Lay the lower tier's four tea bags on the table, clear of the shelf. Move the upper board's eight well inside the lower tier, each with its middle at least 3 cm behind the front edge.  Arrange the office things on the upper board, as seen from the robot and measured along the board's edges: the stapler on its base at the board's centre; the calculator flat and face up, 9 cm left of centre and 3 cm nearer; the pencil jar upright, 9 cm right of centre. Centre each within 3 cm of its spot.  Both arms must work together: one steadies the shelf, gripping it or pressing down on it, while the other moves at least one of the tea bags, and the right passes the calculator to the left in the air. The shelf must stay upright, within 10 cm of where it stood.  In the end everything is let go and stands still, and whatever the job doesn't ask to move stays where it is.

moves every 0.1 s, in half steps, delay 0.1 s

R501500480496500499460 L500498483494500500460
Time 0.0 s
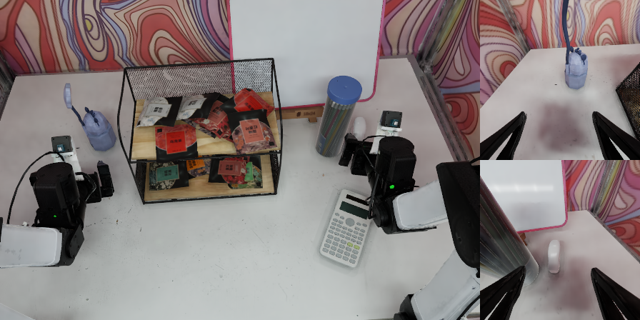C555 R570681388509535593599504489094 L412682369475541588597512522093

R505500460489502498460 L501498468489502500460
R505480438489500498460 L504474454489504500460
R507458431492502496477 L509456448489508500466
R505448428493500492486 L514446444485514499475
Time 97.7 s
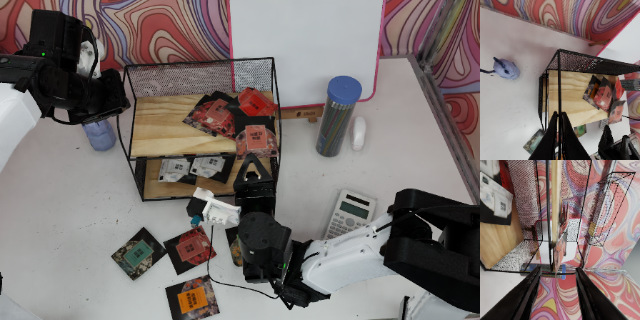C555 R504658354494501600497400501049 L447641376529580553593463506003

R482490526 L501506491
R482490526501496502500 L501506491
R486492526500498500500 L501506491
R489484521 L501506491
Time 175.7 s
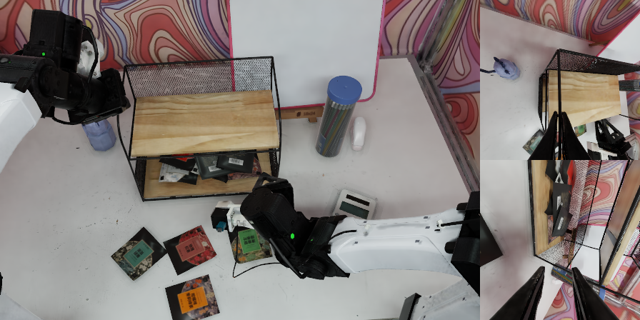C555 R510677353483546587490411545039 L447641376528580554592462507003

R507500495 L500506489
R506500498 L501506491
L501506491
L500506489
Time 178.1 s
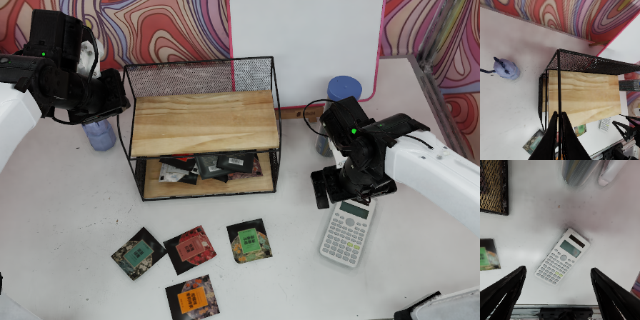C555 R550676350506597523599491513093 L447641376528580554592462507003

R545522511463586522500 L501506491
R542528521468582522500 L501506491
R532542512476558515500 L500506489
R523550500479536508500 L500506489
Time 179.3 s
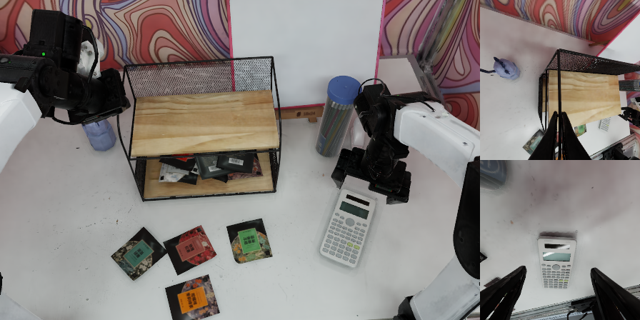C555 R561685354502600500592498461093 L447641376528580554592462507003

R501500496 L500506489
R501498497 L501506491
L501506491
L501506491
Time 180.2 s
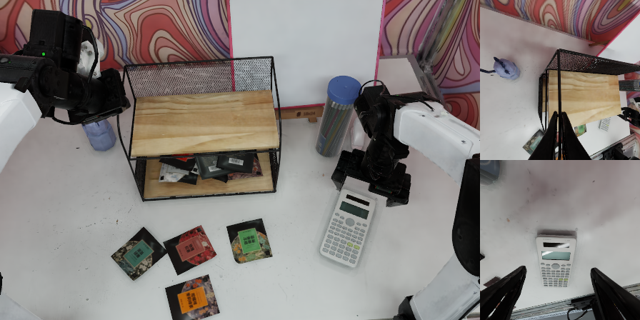C555 R561685354501600499592498460093 L447641376528580554592462507003

R487568511504502501500 L501506491
R491570505 L501506491
R492552503503498501500 L500506489
R495540498503496501500 L500506489
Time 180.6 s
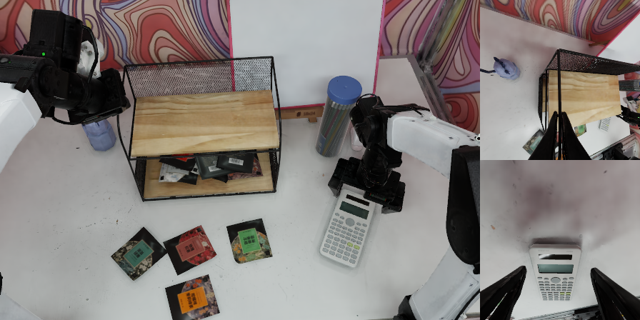C555 R561695354501600498591498458093 L447641376528580554592462507003

R495526498 L501506491
R494518496 L501506491
R495512498 L501506491
R494510496 L500506489
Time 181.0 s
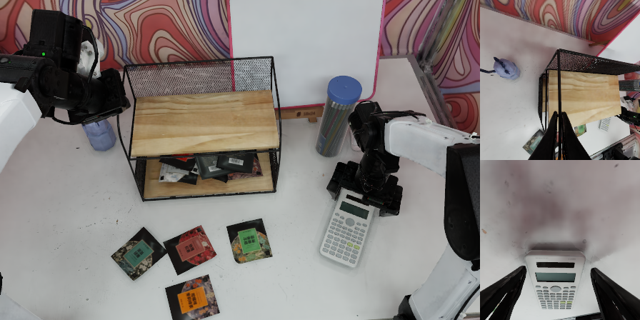C555 R561697354501600499591499458093 L447641376528580554592462507003

R495510493 L500506489
R495510493 L500506489
R495508493 L501506491
R497504497 L501506491
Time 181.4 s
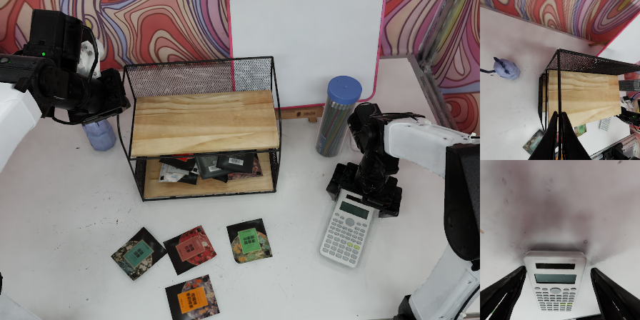C555 R561698354501600499591498458093 L447641376528580554592462507003

L500506489
L500506489
L501506491
L501506491
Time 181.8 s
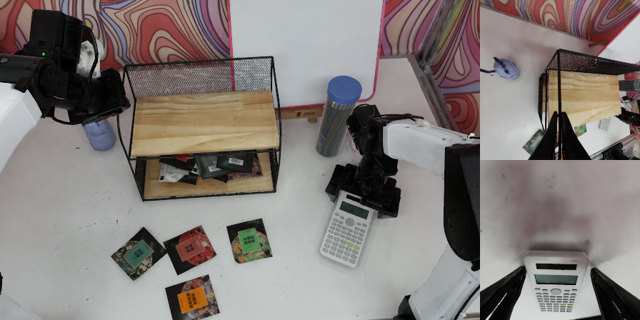C555 R561698354501600499591499459093 L447641376528580554592462507003

R500498500500500500460 L501506491496500499540
R500498500500500500460 L501506491496500499540
R500498500499500498460 L502498495500500500540
R502498499499500498460 L504468518516500496525
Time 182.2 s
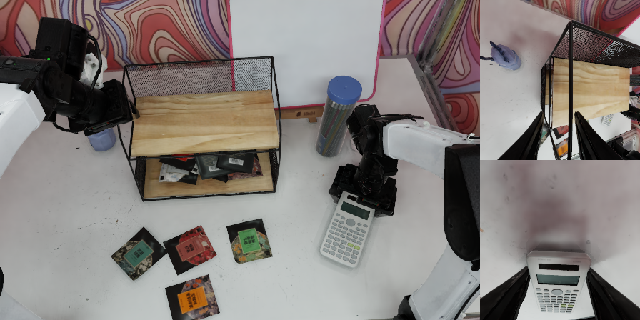C555 R561698354501600499591499459078 L446648371527586543593465510048

R502498499499500498460 L505456526522500496518
R502498499 L503456525522498496506
L502458523520498497500
L502462518516498496500
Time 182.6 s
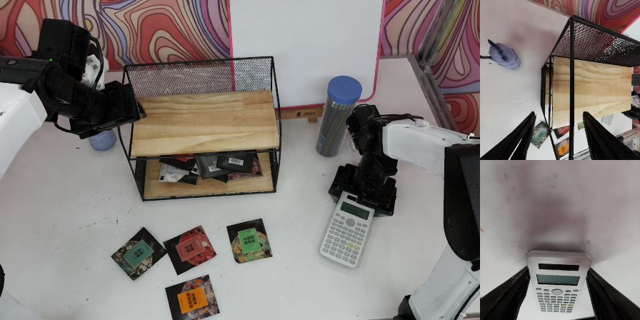C555 R561698354501600499591499459078 L447646373528584546593465509066

L500470513512498498500
R502496495497502499490 L501478502506502498500
R502492489495502498490 L498488490
R501462485495506498490 L493480470498508501500
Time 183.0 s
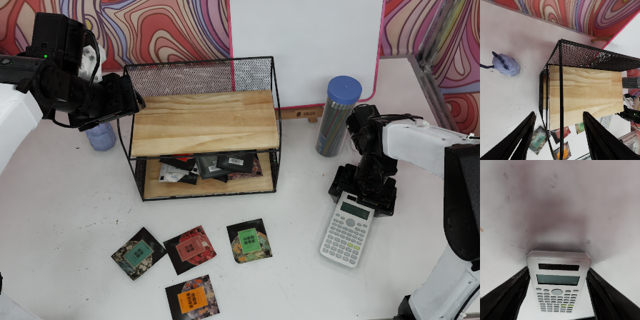C555 R561698354501600499591499459078 L447642374528581551593463507066

R498434482493510498490 L489468453497510503500
R480410475497520499490 L500462441511528513500
R466394470504530499490 L510462435527542520500
R442402447504542499490 L520486416535558532500
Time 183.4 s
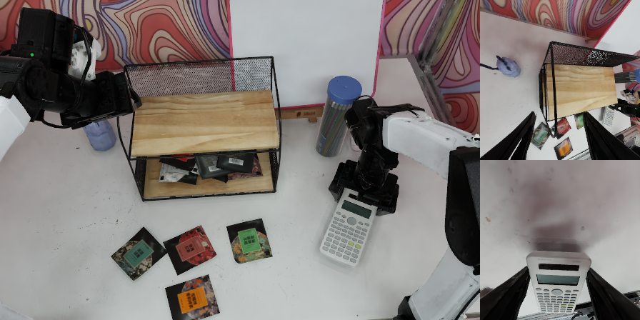C555 R558689351502600496589496455078 L447634368530577556594467495066

R430418430502554499490 L529514404537568542500
R416430416499564498490 L547538395537572544500
R409434410501570497490 L556546392540572545500
R414436421504568499490 L574554394533556531500
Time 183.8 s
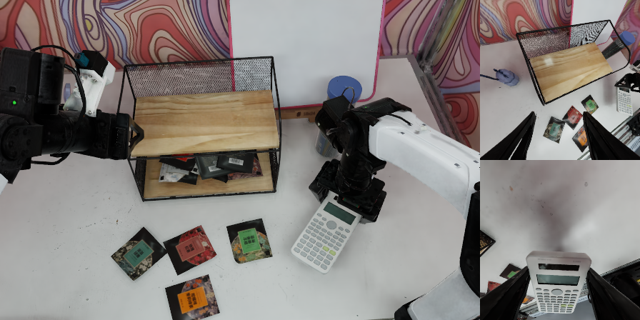C555 R544678339504600496579495439078 L454635348538571559589488457066

R424442432504564501490 L586558403526540518500
R448456457505552502490 L594564419515524507500
R466470476505538502490 L595572433509512501500
R485480493504524505490 L594576442504504499500
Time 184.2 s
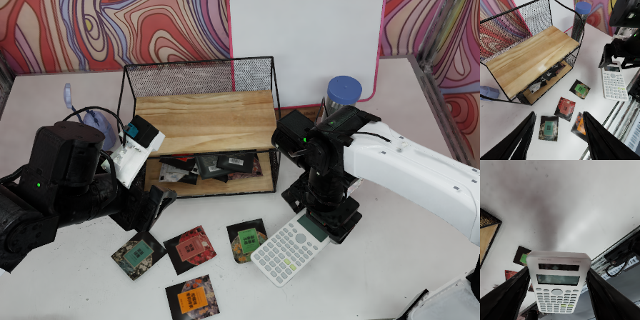C555 R533672330504600497565495425078 L471643329550567555574499433066

R492484503504512505490 L597576445503498497500
R496486506504508505490 L601574439504498494500
R496486506504504505490 L608576435504500492500
R498486505504504505490 L596574442502498495500
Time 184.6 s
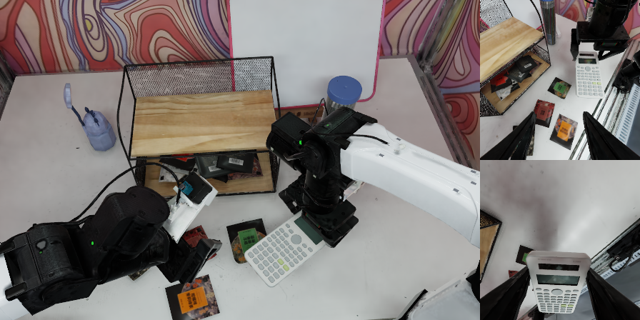C555 R532672330504600497563495422078 L490654314558566549565499424066

R498486505504504505490 L582566451502498495500
R498486505504504505490 L551548471504496499500
R498488505504504505490 L525540482503498503500
R497490503504504505490 L506528498502496506500
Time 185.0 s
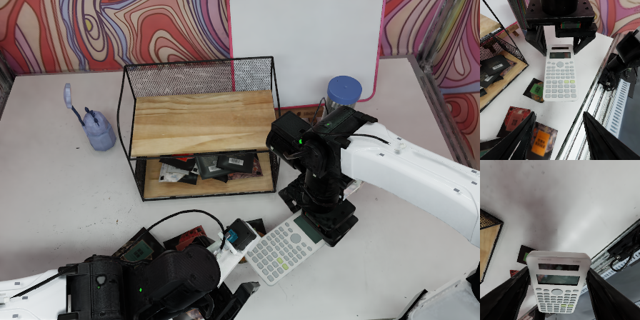C555 R532672330503600497562496422078 L501661305562564546561498421066

R498492501 L496528506501496508500
R498496501 L492532507501494508500
L492532507500494511500
L492532507500494511500
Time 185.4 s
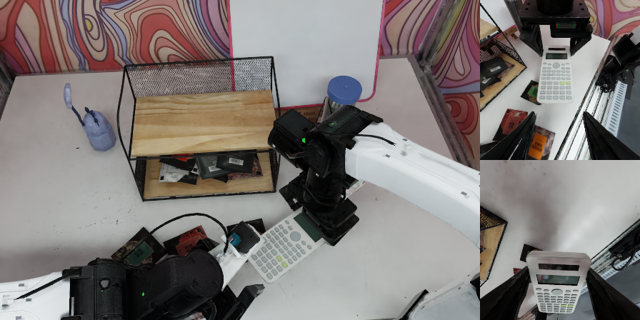C555 R532670330502600499562498421078 L502660304563563546561497421066

L489534506500494511500
L489528504501496508500
L491518503500496506500
L496508501
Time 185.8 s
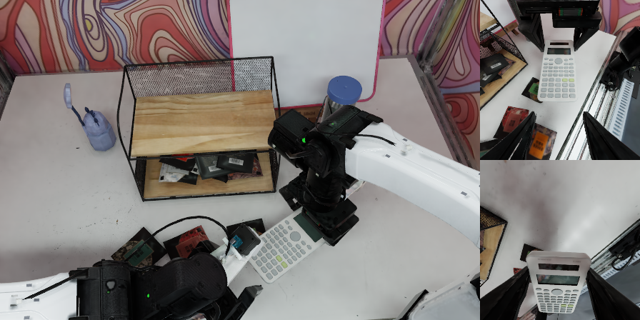C555 R532670330502600499561498421078 L501664305559565547562500422066

hold
hold
hold
hold
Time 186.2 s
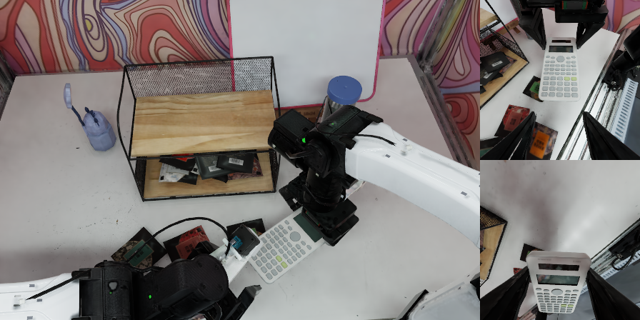C555 R532670330501600499561498421078 L501665305558566548563500422066

L506494500501504497528
L513492500501506496528
L527496509501506496515
L538500518502506493500
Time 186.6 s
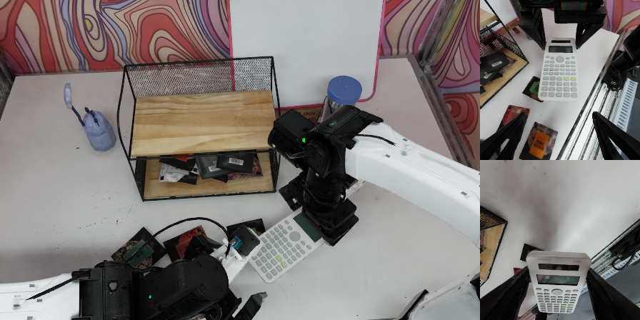C555 R532670330501600499561498421078 L502665305559565548563500422093

L547504523500506494500
L548498527501506491500
L548490527503506490500
L548486525503506490500
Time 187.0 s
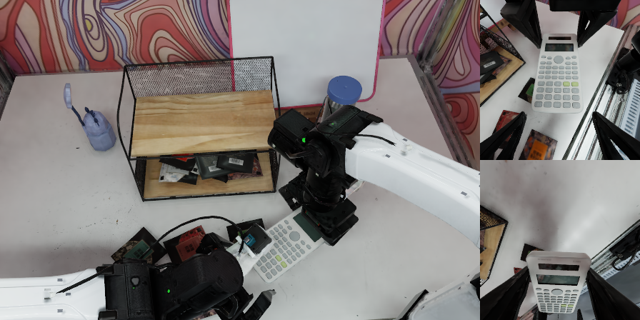C555 R532670330501600499561498421078 L506670309557567547563501422093

L538490522502504493500
L527494522501500496500
L518492515
L516488509
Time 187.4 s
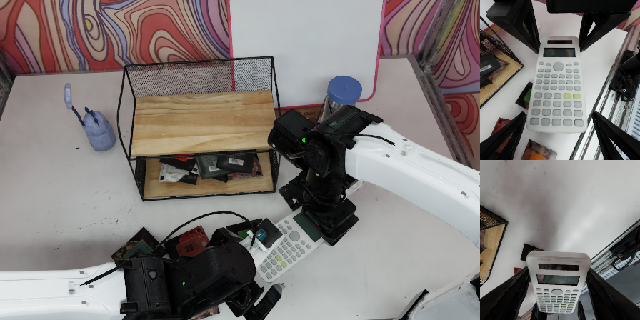C555 R532670330501600499561498421078 L509672311557568547563501422093

L514482508502502493500
L514482508502502493500
L513482506500502494500
L513484506500502494500
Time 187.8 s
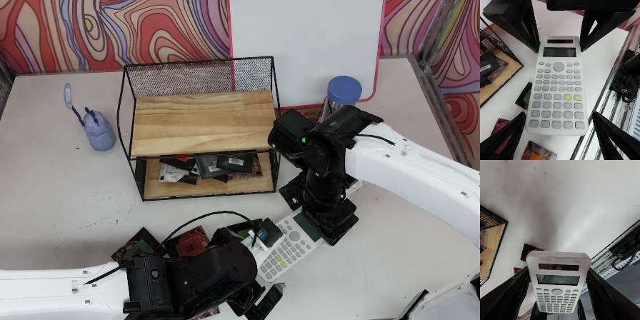C555 R532670330501600499561498421078 L509671311557567547563501422093

L510486505
L507492502
L504498501
hold
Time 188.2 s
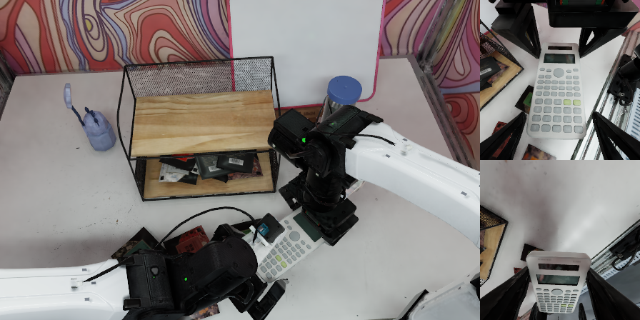C555 R532670330501600499561498421078 L511670312559566547563500422093

hold
hold
L500500500501500502460
L500500500501500502460
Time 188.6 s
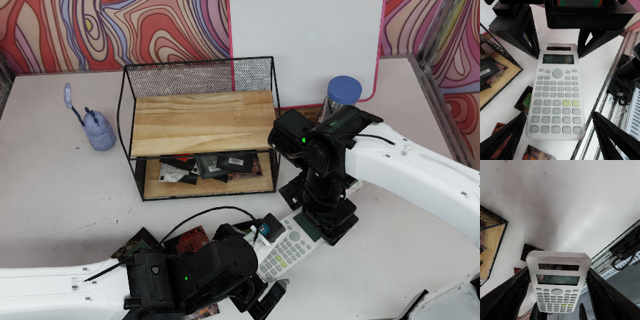C555 R532670330502600498562498421078 L511670312559566547563500422078

L501498497500502500460
L501500497500502500460
L501500497500502500460
hold
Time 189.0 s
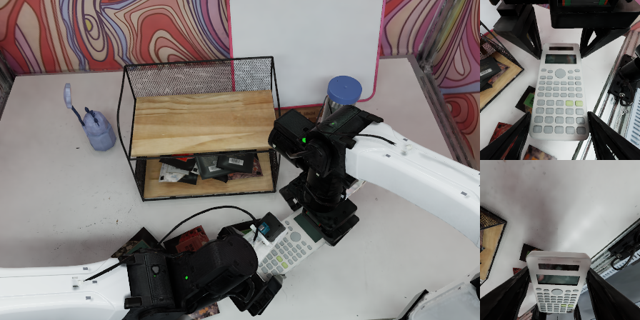C555 R532670330502600498562498421078 L511670312559566547563500422078

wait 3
R504498499499496498516
R511496496498494494516
R524472508502492493515
R539450520505488490500
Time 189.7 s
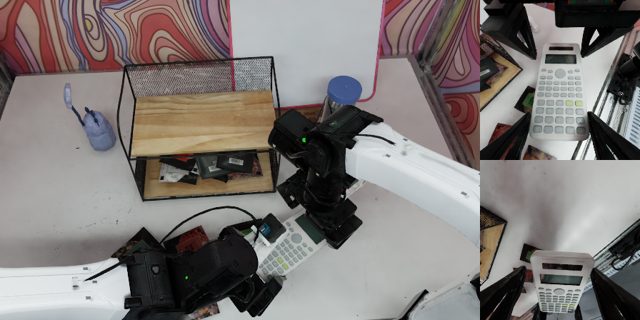C555 R532670331501600499562498421093 L511670312559566546561500421078

R547444547522472484500 L491498505500492500490
R549452565539454477500 L484498508499488503490
R551472564550438467500 L461480521499476504490
R551480569556430462500 L441458530499466504490
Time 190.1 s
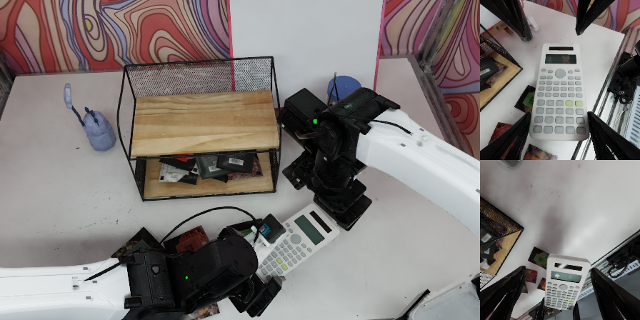C555 R535663338504599511570505428093 L510670312558567546562501422078

R553486570561428458500 L416414544503452501490
R551488575563428456500 L395380556504440499490
R545486583568432458500 L377376571505430496490
R540480592572434459500 L364394577504426499490
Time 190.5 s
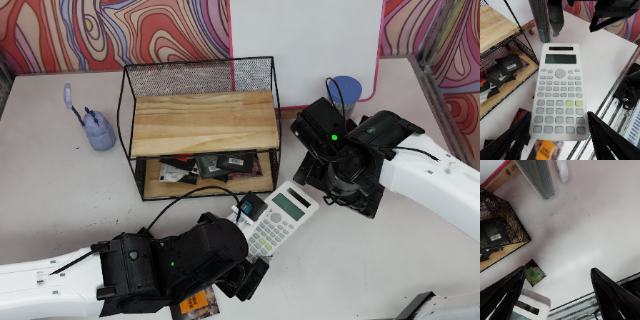C555 R543662347510589544591509460093 L500654318548567557577500436078

R530482593573438467500 L356440591503424503490
R515484588569442473500 L357460604504424501490
R507476593572450480500 L365486609504430501490
R501464596573456484500 L375498612504438499490
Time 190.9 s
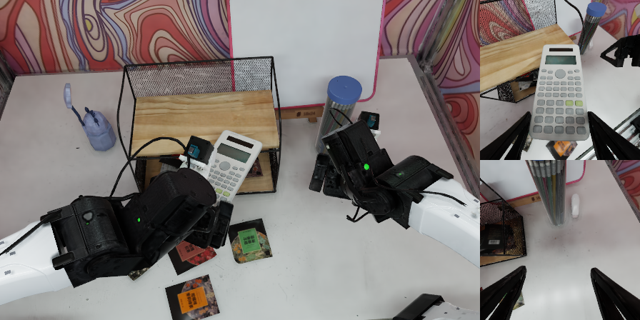C555 R549665357506571570599505487093 L480647335524567571595500468078

R498464594571462489500 L398502605506450498490
R497460591569464492500 L418508602506460498490
R495458585568468494500 L452516590506476498490
R495456579567470497500 L476520579506486498490
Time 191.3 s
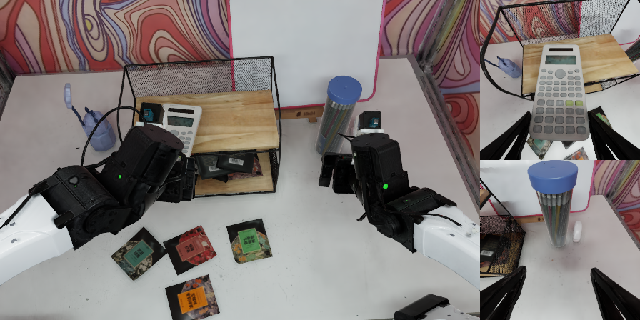C555 R553667368498551586600502501093 L464650351504567574600501493078

R492460567561474497500 L489510546506492498490
R493458558554478497500 L492500520506494498490
R494458543542484499500 L493490505506494498490
R498462529532492501500 L494490502506496498490
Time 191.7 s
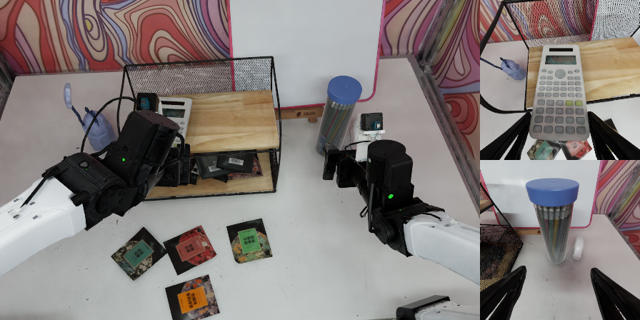C555 R554668376492536593600500509093 L463653356502567574600501496078

R497466516524496502500 L494490502506496498490
R496476508517496500500 L492490503506494498490
R497484503510496498500 L494490502506496498490
R498490501508496497500 L494490502506496498490
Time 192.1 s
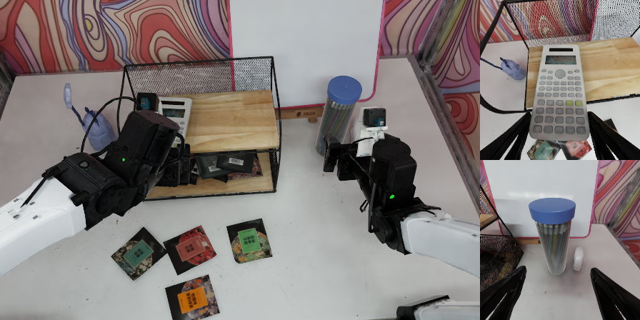C555 R554665378491528595600501509093 L463652356502567574600501496078

R497494499505496496500 L494490500504496499490
R498494501505498496500 L494492500504496499490
R498494501506498498500 L494494500
R500496500 L494496500
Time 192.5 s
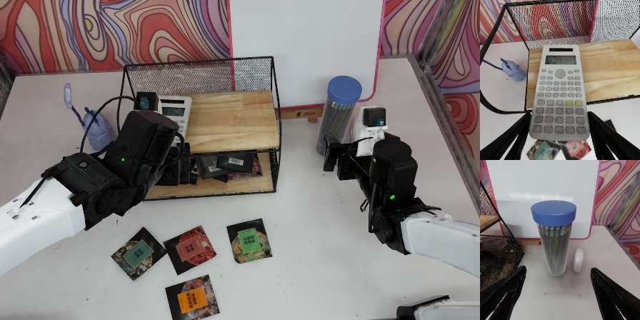C555 R554664378490527596599500510093 L463651357502566575600501496078

L496500499
L497502499
L497504499
L499506498
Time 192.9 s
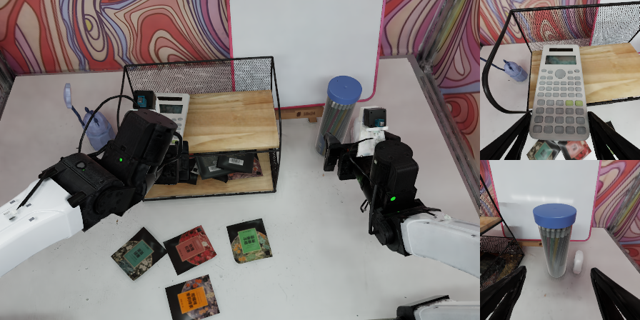C555 R554664378490525596599500511093 L463651357502565576600500497078

L499506498
L499504498
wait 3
R491494522503498501500 L495510504502502499490
R480488545504494501500 L489518510503504497490
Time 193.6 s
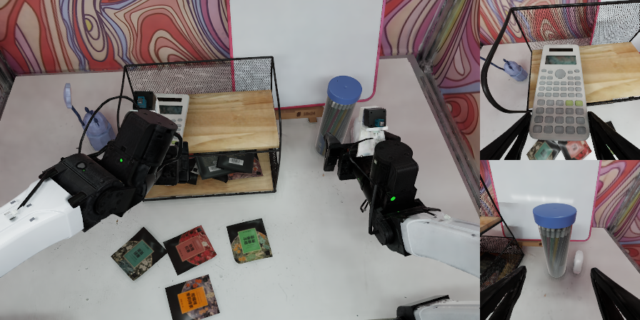C555 R554664378490526596599500511093 L463651357502565576600500498078

R475486567504494501500 L489524510501502497490
R474472580509494501500 L495522508501502497490
R479470578510496503500 L506510504501504497490
R486478571507498502500 L508506499498504501490
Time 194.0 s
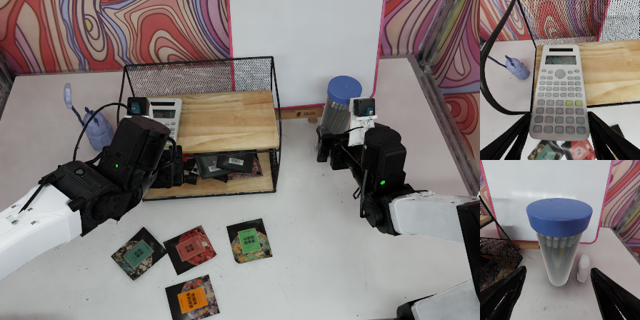C555 R551667389488528595599500513093 L459655358500565576600500500078

R490482561 L508502499
R494482553504502501500 L506502498
R494480536 L504502501
R496480523 L504502501
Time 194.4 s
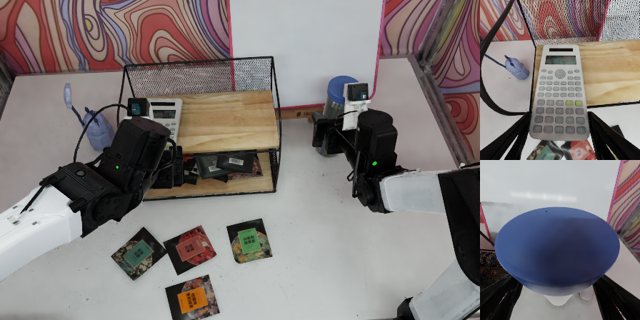C555 R550667396488528595599500513093 L459656358500565576600500500078

R498484511 L504502501
R497486510 L504502499
R497486510 L504502499
R497486510 L506502498
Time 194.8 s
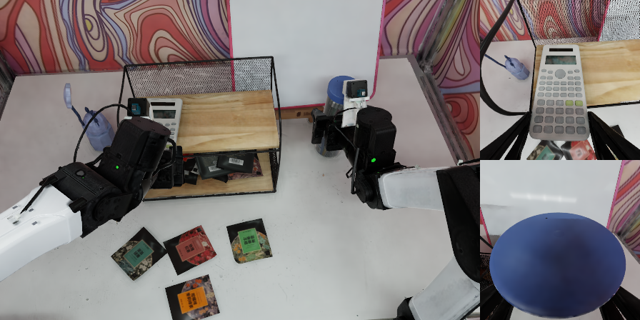C555 R550666397488527595599500513093 L459656358500565576600500500078

R498488507 L504502501
R499492504 L504502499
L504502501
L504504501
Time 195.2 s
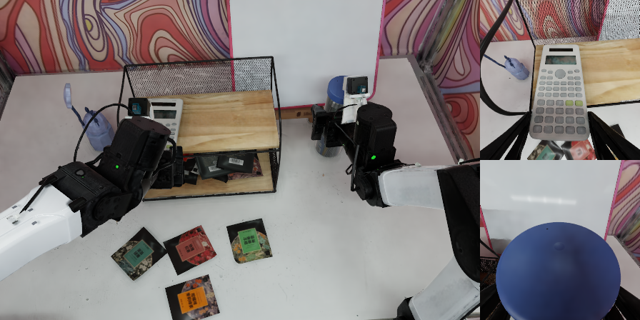C555 R549664398488526596599500513093 L460655357500565576600501499078

hold
hold
hold
hold
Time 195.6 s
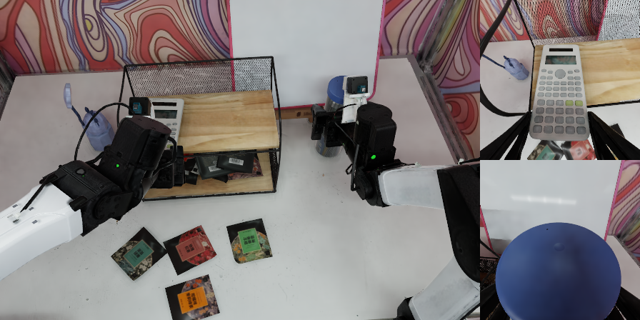C555 R549664398488526596599500513093 L460655358500566576600501499078

hold
hold
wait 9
R500500500500500500460 L499502498500500500514
R498500501500500500460 L499502498500500500511
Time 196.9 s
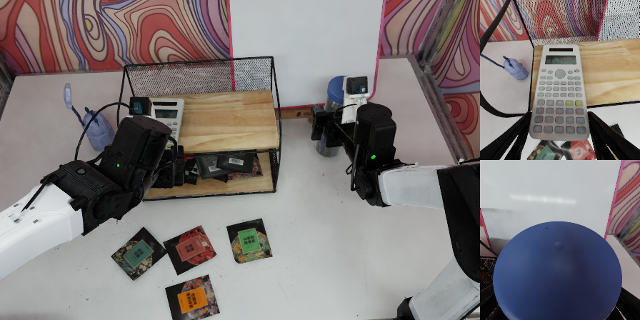C555 R550665398488526596599500513084 L460655358501565576600501499078

R500500500500500500460 L499502498500500500510
R500500500500500500460
R500500500500500500460 L496500499
R500500500500500500460 L496500499
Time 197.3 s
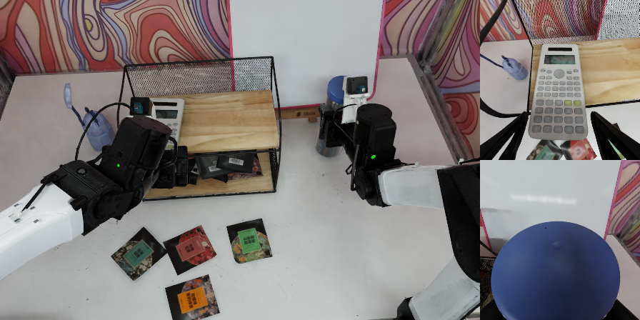C555 R550665398488526596599500512061 L460656358501566575600500498089

L492500495500496500500
L486500490499494503500
R500502500497500499490 L483482470499492503500
R499504498 L480464450499492503500
R501486496493500498490 L486452420498502505500
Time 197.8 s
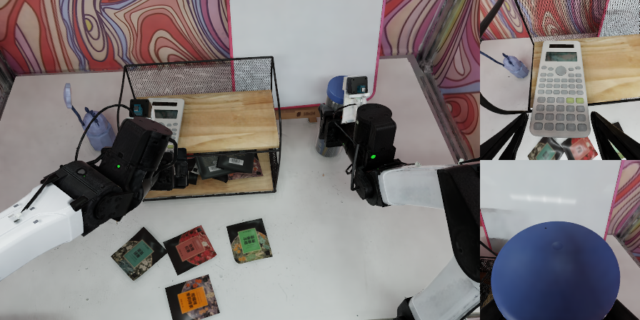C555 R550665398488527596599500512061 L459656355500568574600502499089

R500466494490502497490 L490446402498512505500
R498420490490502497490 L469448405499520504500
R498376488495504498490 L446454416501526502500
R490326491 L422466426502532499500
